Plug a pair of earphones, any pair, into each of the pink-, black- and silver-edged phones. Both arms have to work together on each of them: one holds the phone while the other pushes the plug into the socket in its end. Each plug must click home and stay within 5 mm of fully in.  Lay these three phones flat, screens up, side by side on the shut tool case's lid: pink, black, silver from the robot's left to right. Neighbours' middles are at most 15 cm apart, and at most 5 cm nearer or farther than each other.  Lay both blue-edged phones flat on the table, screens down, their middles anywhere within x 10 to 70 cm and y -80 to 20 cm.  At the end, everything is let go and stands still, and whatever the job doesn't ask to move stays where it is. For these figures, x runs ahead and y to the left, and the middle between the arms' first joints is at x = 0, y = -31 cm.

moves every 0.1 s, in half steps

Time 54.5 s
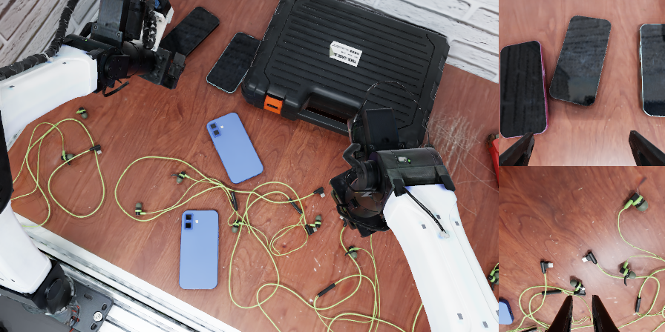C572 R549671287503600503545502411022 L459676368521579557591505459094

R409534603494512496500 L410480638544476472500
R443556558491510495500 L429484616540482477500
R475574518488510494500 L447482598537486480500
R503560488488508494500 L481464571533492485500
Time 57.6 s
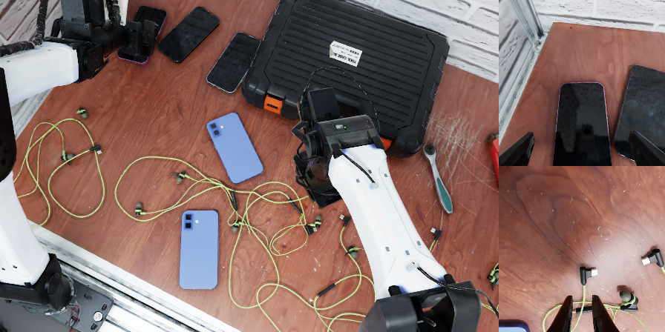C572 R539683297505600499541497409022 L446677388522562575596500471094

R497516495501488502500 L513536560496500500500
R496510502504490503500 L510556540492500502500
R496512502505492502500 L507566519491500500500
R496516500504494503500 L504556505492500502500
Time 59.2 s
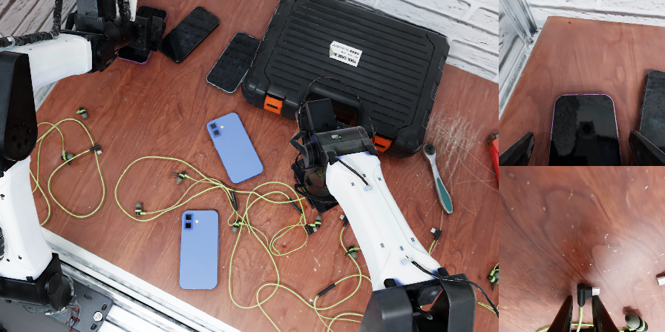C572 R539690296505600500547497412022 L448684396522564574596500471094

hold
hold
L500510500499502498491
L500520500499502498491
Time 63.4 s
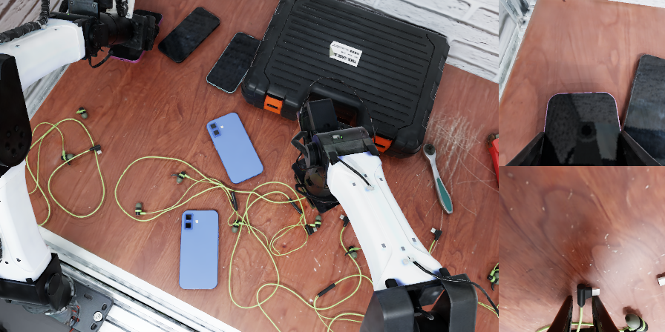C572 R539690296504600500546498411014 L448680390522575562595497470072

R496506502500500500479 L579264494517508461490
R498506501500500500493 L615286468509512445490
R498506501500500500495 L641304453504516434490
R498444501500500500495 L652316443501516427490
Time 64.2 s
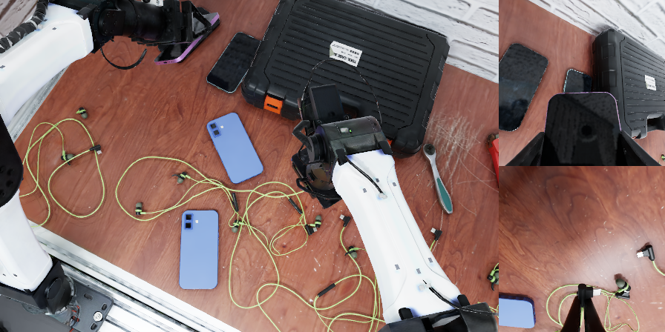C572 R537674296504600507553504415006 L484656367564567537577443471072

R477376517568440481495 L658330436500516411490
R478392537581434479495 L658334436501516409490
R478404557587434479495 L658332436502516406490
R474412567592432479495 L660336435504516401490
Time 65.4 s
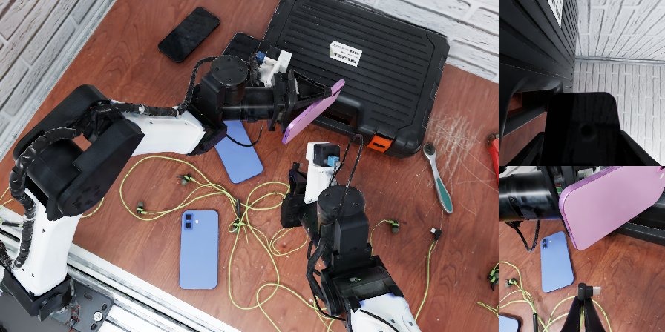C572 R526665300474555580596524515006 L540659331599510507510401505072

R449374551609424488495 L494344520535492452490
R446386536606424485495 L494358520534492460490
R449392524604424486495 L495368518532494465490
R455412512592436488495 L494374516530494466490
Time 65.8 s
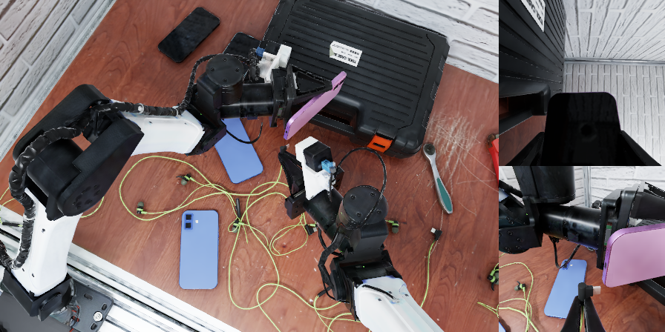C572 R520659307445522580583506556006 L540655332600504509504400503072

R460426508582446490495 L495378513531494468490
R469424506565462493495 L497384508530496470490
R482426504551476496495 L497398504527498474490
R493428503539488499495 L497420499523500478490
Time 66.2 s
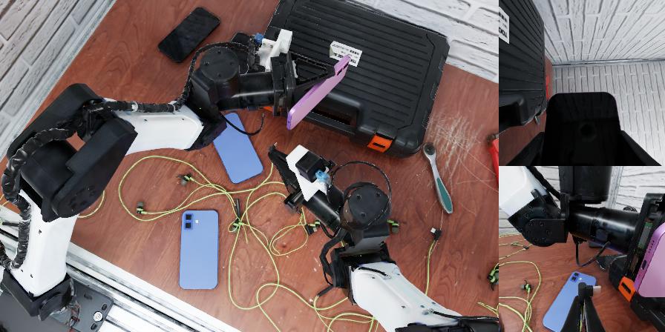C572 R515657307431509572571492569006 L540644334599494510495400495072

R498436505531494501495 L496452497516500486490
R502446508525496501495 L498482496507500492490
R502452510522498500495
R502462508518498500495 L499508498
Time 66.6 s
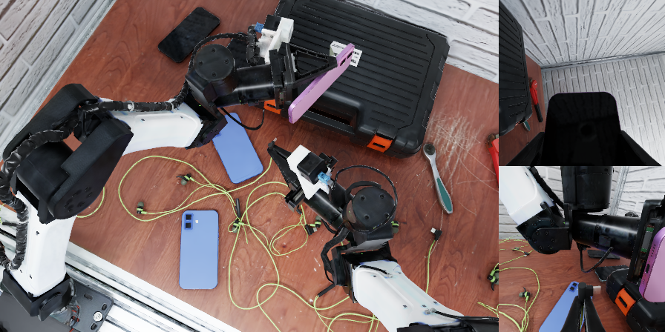C572 R515652307429503571570487570006 L540638334599488510489401489072

R503476505511500499495 L500512500
R501490502 L500514500
L502516499
L500514500
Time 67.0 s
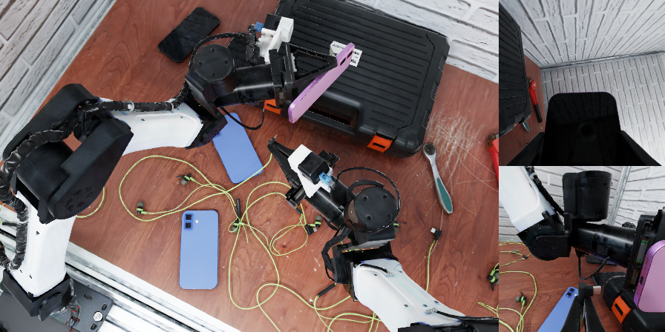C572 R515650307429500570569483570006 L540638334599487510488401488072

L500514500
L502514499
L500514500
L500514500
L500514500
L500512500
L500512500
L502510499
L503508501
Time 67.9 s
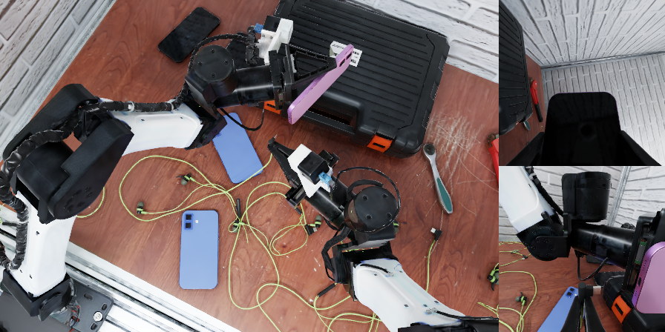C572 R515650307429500570569483570006 L540639334599488510489401489072

L503508501
L503506501
L501506502
L503506501
L503506501
R503490512504510503495 L501506502
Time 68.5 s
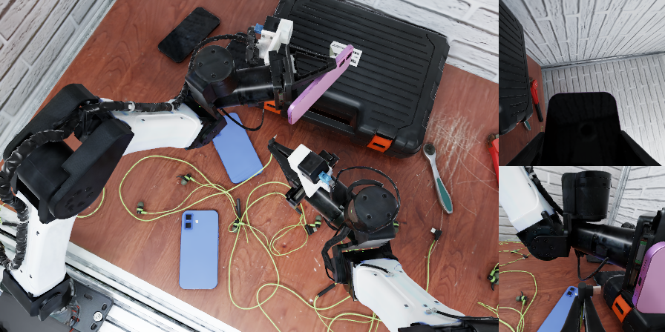C572 R515650308429500571570483570006 L540639334599488510489401489072

R507484523504520505495
R513482527504520505495
R516484525504516505495
R512488521502508504495
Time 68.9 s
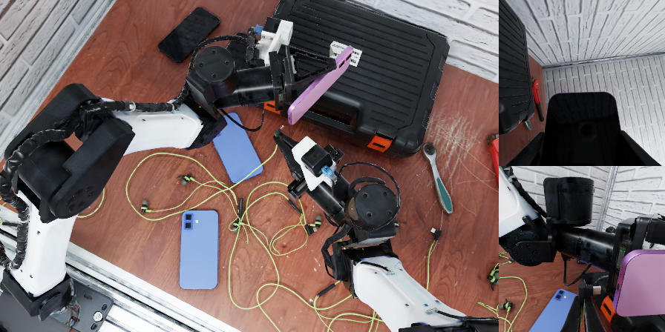C572 R517648311435498576575482564006 L540640334599489510490401490072

R514494520
R509500514
R506510508
R504516503495500503495
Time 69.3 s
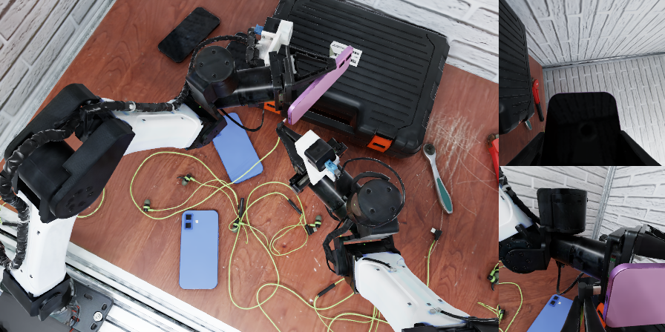C572 R518645313436496577576481563006 L540640334599489510490401490072

R501518502495500503495
R501516502495500503495
R501516502
R501516502
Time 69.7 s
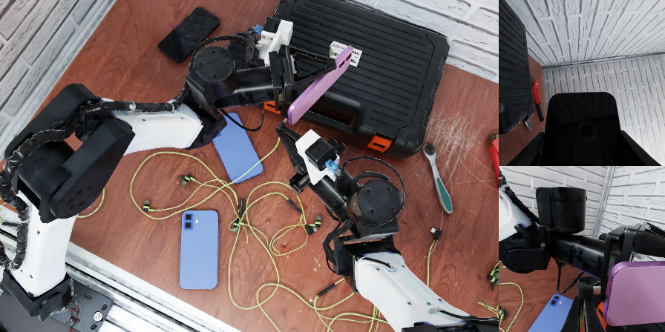C572 R518645313436497577576482563006 L540640334599489510490401490072

R501514502
R500508500
hold
hold
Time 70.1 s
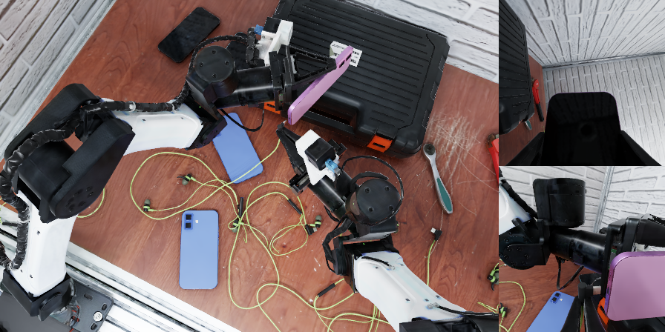C572 R518647313436498577576484563006 L540640334599489510490401490072

hold
R500500500
hold
R501500502
R502500504
R504500505
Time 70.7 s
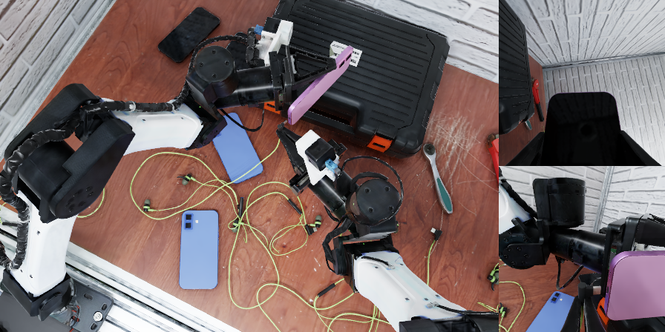C572 R519648313436498577576484563006 L540640334599489510490401490072

R505498506
R506496508
R506496508
R503498507
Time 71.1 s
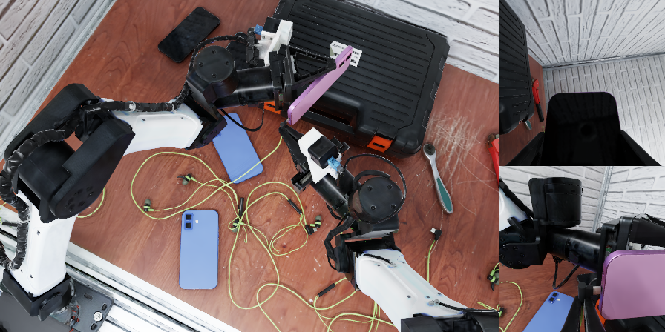C572 R520648314436497577576483563006 L540640334599489510490401490072

R502498504
hold
hold
R502498504
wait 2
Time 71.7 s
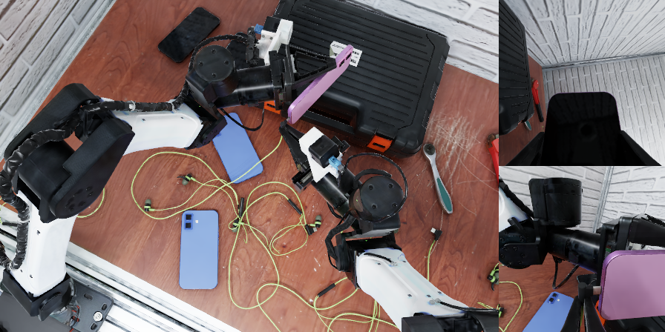C572 R520647314436497576576483563006 L540639334599488510489401490072

hold
hold
hold
R504500505 L499502494
R511498508 L495504489
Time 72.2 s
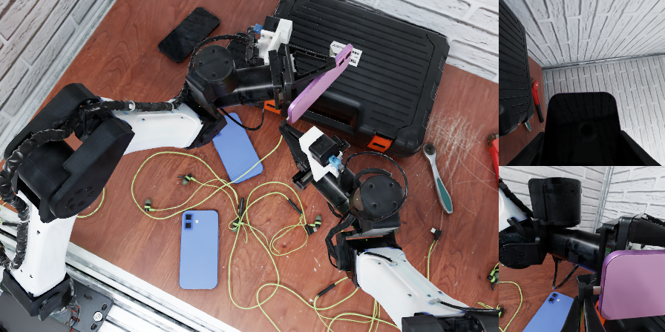C572 R520647315435497576576483563006 L540639335599488511489401490072

R527492516501510502495 L496506482501504502490
R542486522503516501495 L499512474499508503490
R560482529504524503495 L499516465500512504490
R577476537506532504495 L498520459500516504490
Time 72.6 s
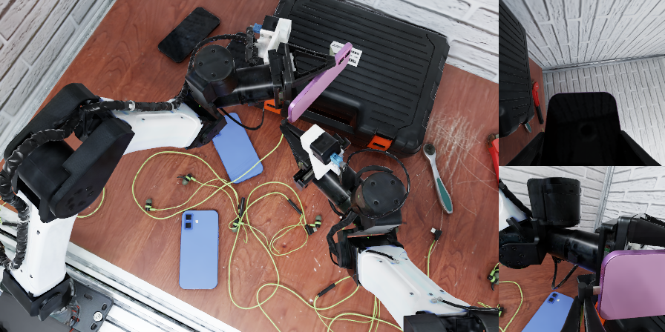C572 R520647315435498576575484564006 L540639335599488512489401490072

R593470542507538506495 L499524452499520507490
R609464548510544506495 L499528443499522507490
R613462548510548506495 L499528441499524507490
R616460549512550506495 L498528439499524507490
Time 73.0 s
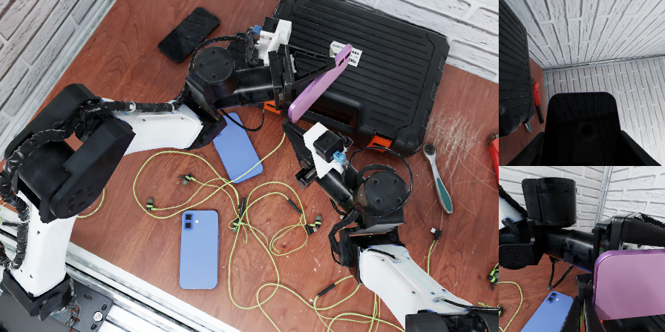C572 R521647316435498576575485564006 L540640335599488512490401490072

R616458549513550505495 L499528441499526507490
R615458547513550505495 L499526441499526507490
R615458547513550505495 L499526441499526507490
R616458549513550505495 L499526441499526507490
R615458547513550505495 L499526441499526507490
R615458547513550505495 L499526441499526507490
R615458547513550505495 L499526441499526507490
R616458549513550505495 L499526441499526507490
R575470533510536502495 L496518460500518504490
R535484519506520499495 L495510476502510504490
R514492507506512499495 L494502487501506502490
R492498497504502498495 L492498497503502501490
R495498498 L493498494
R496498497 L496498491
R499498498504504498514 L496498491
R500498500504504498508 L498498490
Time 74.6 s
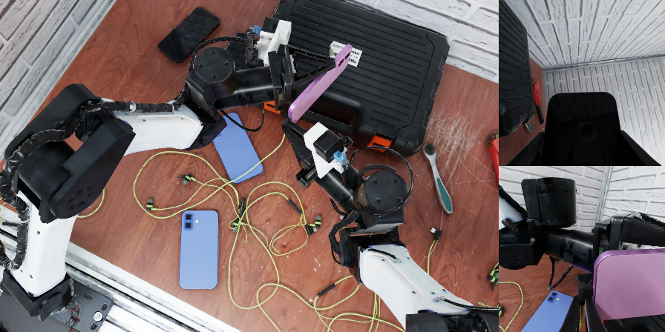C572 R521647315435498576575485565012 L540640335599488512490401490072

R500498500504504498505 L498498490
R502498499504506498500 L497498488
L498498490
L498498490
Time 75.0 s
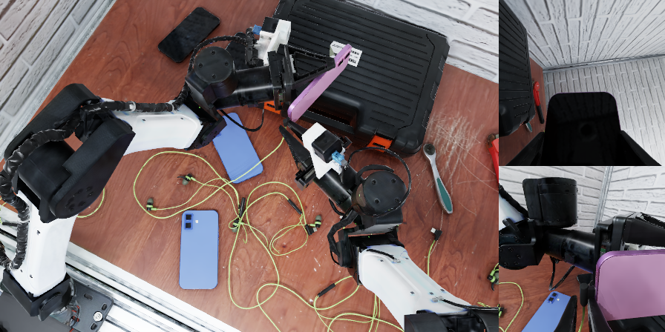C572 R520648315435498576575485564013 L540640335599488512490401489072

R504498500 L498498490
R504498500 L498498492
R502496499 L497498495
R520452482 L497494495
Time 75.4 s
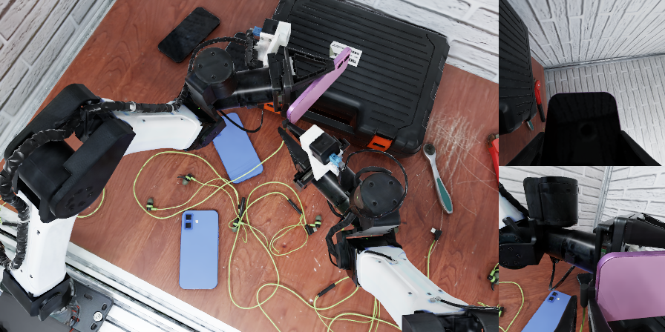C572 R520648315436498576576485564013 L539641334599489511490401489072

R539410466 L498494496
R558410435498504501500 L499492498
R568426415494506501500 L499490503
R550496419463514502500 L501488506
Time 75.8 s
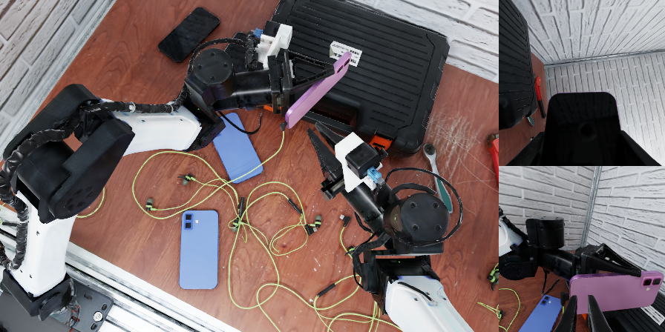C572 R530634308441494581580482557013 L539641333599490508491401490072

R528550438434524505500 L499490507499494498490
R523576456416534509500 L499460521509492509490
R524590458408542511500 L497430535517492523490
R525616455401546511508 L495448560536488543490
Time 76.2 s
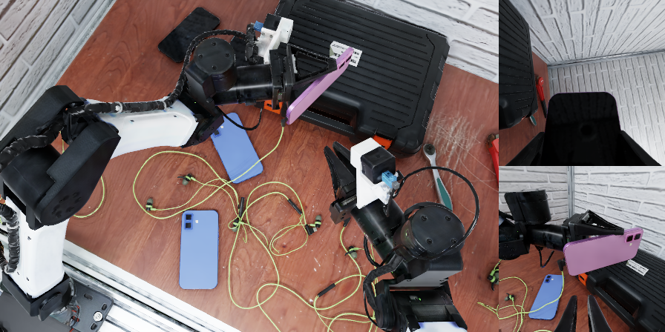C572 R537638300459520589591499542015 L539636334599495510497401485072

R531636452400550512508 L492474581552486557490
R531630450401552511505 L489534589557484575490
R533618444404554512500 L489594589553482588490
R533600443408554512500 L486632588550482596490
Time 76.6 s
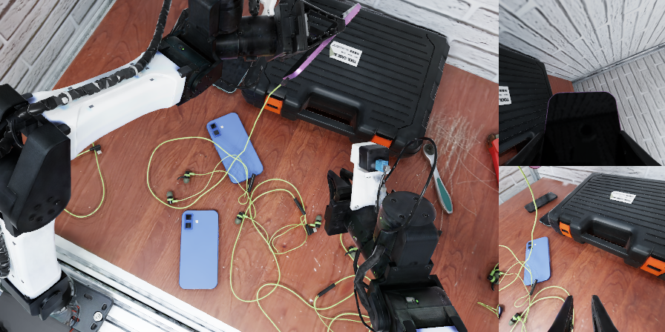C572 R542653296479553582598513517021 L539627346597513519520411459072

R532598441408554512500 L485648589551482598490
R530598433405554514500 L481662595552480600490
R526592424400556514500 L476664595552480601490
R525580417401556516500 L474654594554480600490
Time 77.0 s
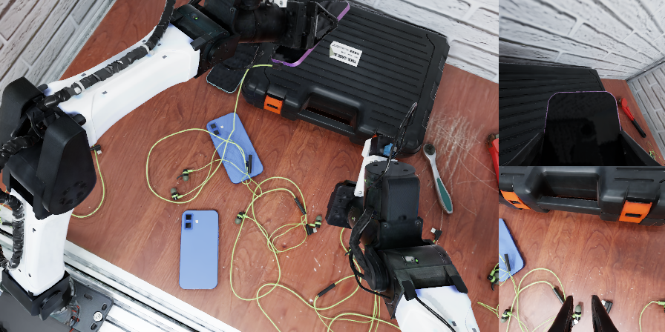C572 R549664292499583556596516479021 L536641361580546539560447440072

R523570414403556515500 L475638592557482597490
R524574407402556513500 L483634581549486585490
R525578399402556513500 L487636575541488573490
R517582410426544511500 L491624555527490552490
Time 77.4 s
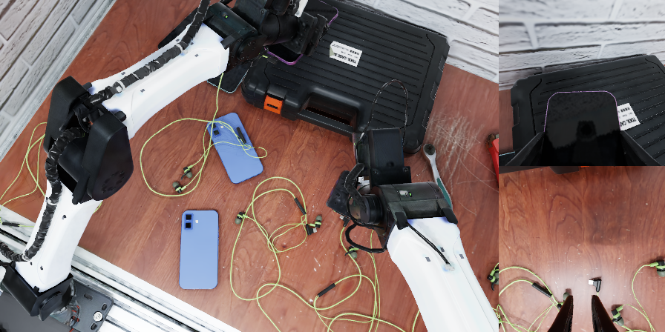C572 R552673289505597525588508454021 L536654371560559555575485435072

R506584420447528510500 L491608537514494533490
R493554435466516507500 L493582523507496519490
R490532451477510507500 L501562515505498511490
R489516463482506509500 L504560514503498507490
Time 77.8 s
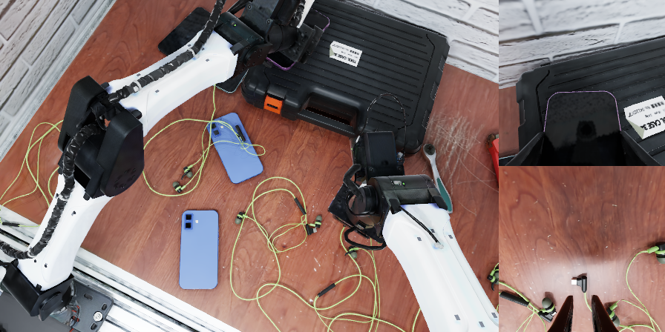C572 R555681283506599509583500444021 L534663375551562559577498436072

R490514465484504508500 L503572512501496506490
R487514464484504508500 L502572508498496505490
R487514464484504508500 L503572505498498505490
R487510468484504508500 L503564505498498505490
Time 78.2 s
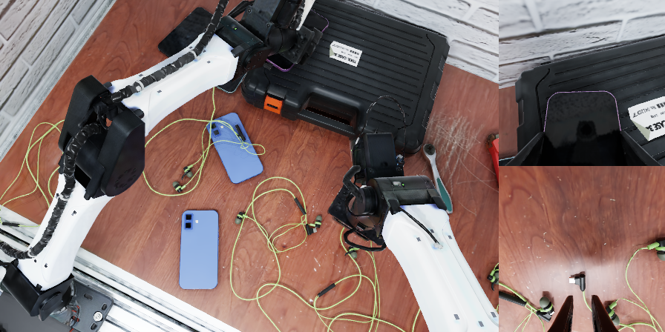C572 R554682281505600507582500443021 L534665375551562560577499436072

R489508477487502506500 L505558506
R492506484491500504500 L505548506498498505514
R495502494 L505542506498498505514
L503526505498498505513
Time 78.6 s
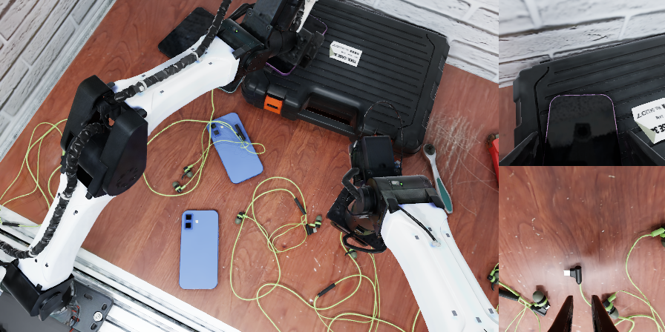C572 R553683278503600502581498442021 L534666376550562560577499436085

L504506503
R502498504 L503496501495498504500
R502498504 L499496498494498507500
R500498504 L494452492491500509500
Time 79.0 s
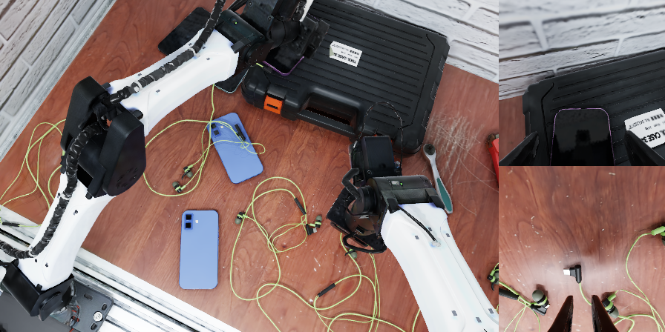C572 R553683278503600501582498442021 L535658377552558563577499436085

R500498504 L489410485490500511500
R502498504 L468408480490500511500
R502498504 L445446468486500513500
R502498504 L396516476477500522500
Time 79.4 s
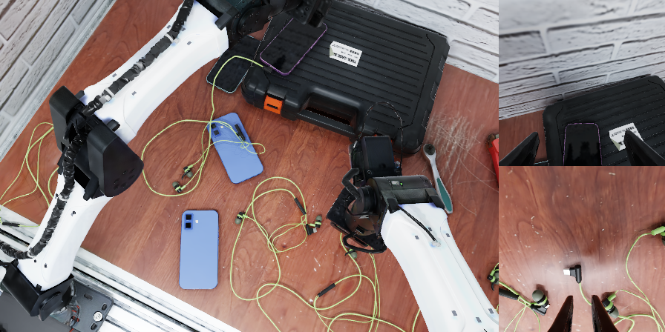C572 R553683278503600501582498442021 L533636376554555564577500436085

R500498504 L361522493479500521500
R500498504 L337524515485498511500
R502498504 L333522526494498505500
R502498504 L351552522500502500510
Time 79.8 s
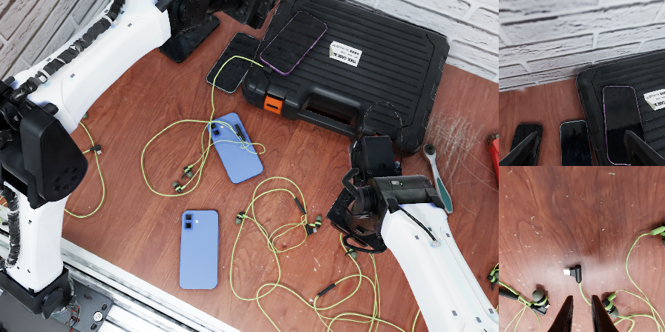C572 R553683278503600501582498442021 L505641378546564562580501440087

R502498504 L374578520503508496510
L387606518503510496505
L391612523504510494500
L395606525506510495500
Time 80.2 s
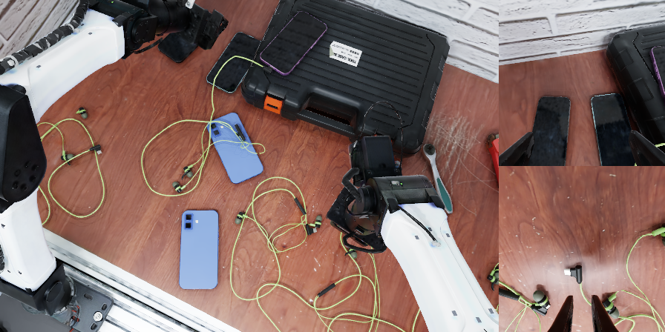C572 R553683278503600502582499442021 L486658380545566560580499440094

L397594526508510494500
L424580523510510493500
L448584516508512494500
L480572505503512496500
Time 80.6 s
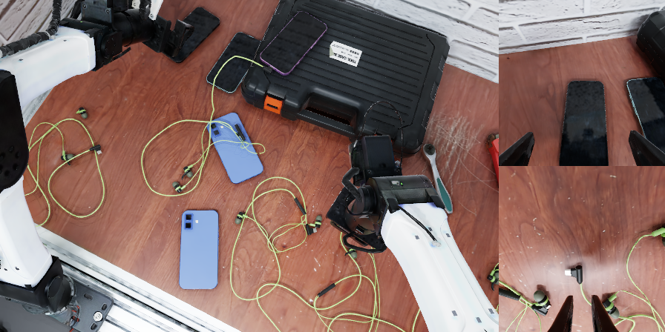C572 R553683279503600502582499442021 L467670385547561564580501440094

L498562496496510497500
L507546492493508499500
L508538489493506499500
L507542488491506500500
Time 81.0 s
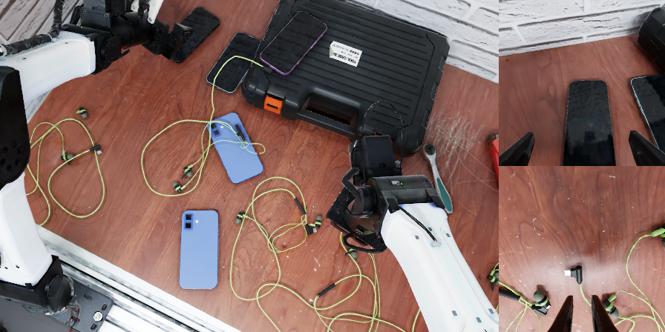C572 R553683279503600502582499442021 L467671386548559565579502439094

L505544487488504499500
L503544488487504500500
L501536488489502501500
L500522491492500502500
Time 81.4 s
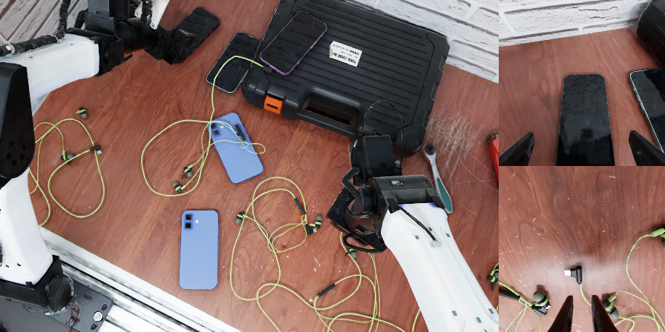C572 R553683279503600502582499442021 L468676385550561562578500437094

L499508494
L498502496
hold
hold
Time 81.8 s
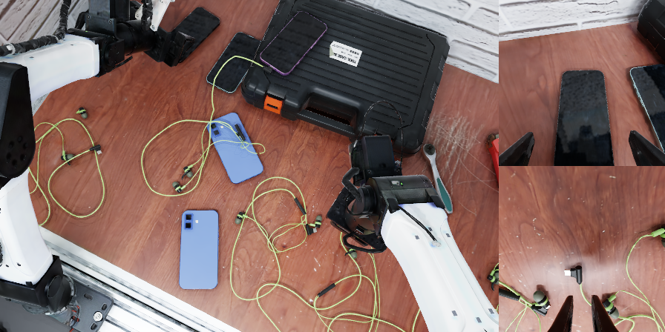C572 R553683279503600502582499442021 L468677384550562560578499437094

hold
L498496501
L499494503
L499494503
L499494503
L499494503
L499494503
L499494503
L499494503
L499494503
L499496503
L501494502
R498504501 L511502515
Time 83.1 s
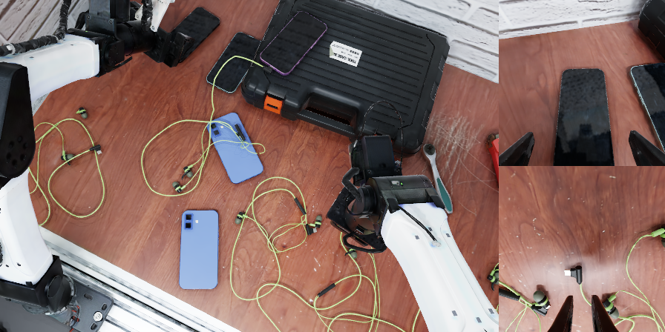C572 R553683279503600502582499442021 L467678384549563560578499437094

R496510500500496500500 L522510527502502499500
R496514500 L532518540
R496520500498494501500 L538534542
R496526495 L528550527
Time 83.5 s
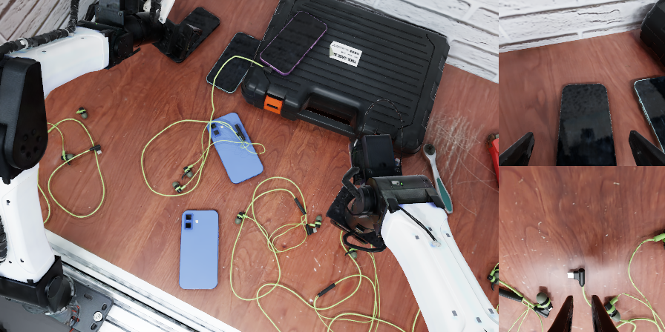C572 R553683280503600504582500443021 L471677389550561562577501436094

R497532493 L518552516
R498536490 L508550507
R496540486494498501500 L502544510
R498542486494498501500 L502540510
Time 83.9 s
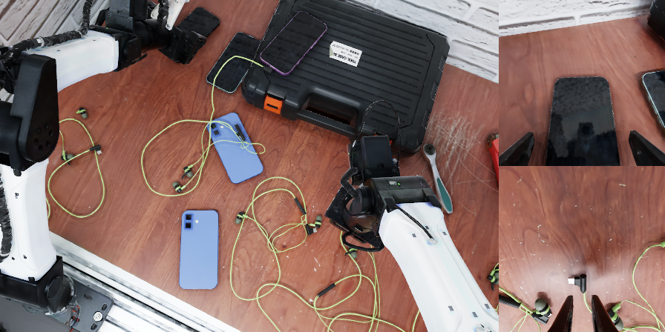C572 R553685280503600504583500444021 L473685390550563559577499436094

R498540486 L504540509
R496534486 L504532509
R496528486 L503526505
R498524486 L502520504
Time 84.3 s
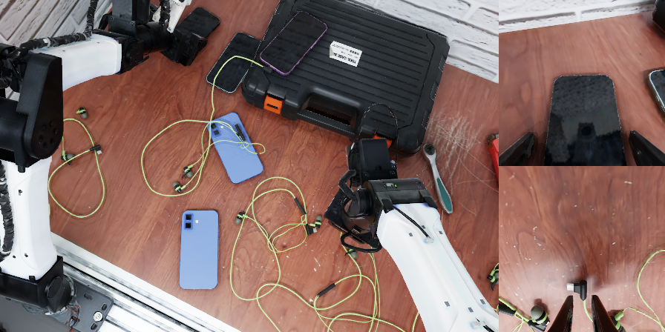C572 R553687280503600505583500444021 L473687391550563560577499436094

R497522484494500501500 L502518504
R497522484494500501500 L501518502
R496518486494500501500 L501520502
R496512491 L500518500
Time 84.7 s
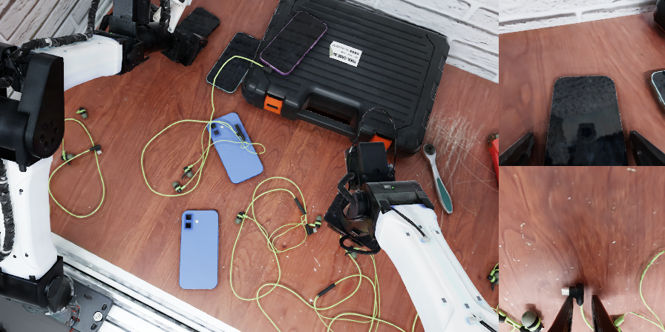C572 R553689279503600503583499444021 L473688391550562561577500437094

R496504495 L500514500
R496502497 L501508497
R496500497 L500508496
R496500497 L500508496
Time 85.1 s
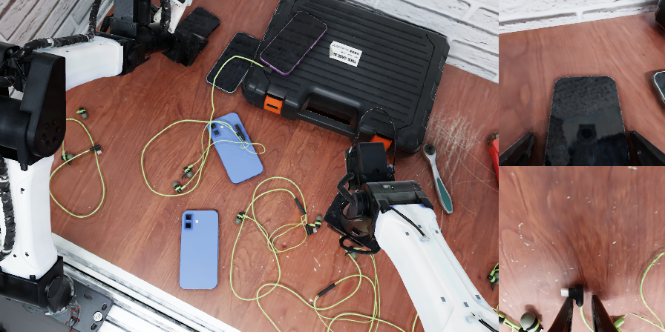C572 R553690279503600502583499444021 L473688391550561561577500437094

R496502497 L500508496
R496502497 L500508496
R496502497 L500508496
R496502497 L500508496
R496500497 L500508496
R496500497 L500508496
R496500497 L500508496
R496500497 L500506496
R496502497 L500506496
R496500497 L500506496
R496500497 L498506496
R496500497 L500506496
R496500497 L500506496
R496502497 L500506496
R496500497 L498508496498502501460
L498510496498502501460
L500510496497502499460
